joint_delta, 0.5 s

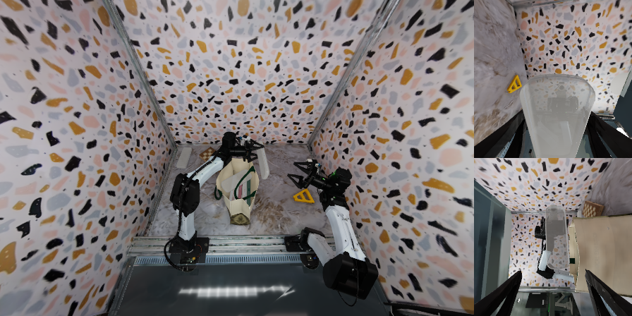R joints -17 51 39 9 -75 89, 257 -214 324, 53 85 -1, -1 0 -100, 93. L joints -29 110 91 7 56 -80, 389 -71 315, 8 -99 -11, -1 -11 99, 75. Camera -131 66 885, 64 -2 -77, -1 -100 1

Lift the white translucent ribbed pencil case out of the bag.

R500500500500500500501 L494535500634543402496
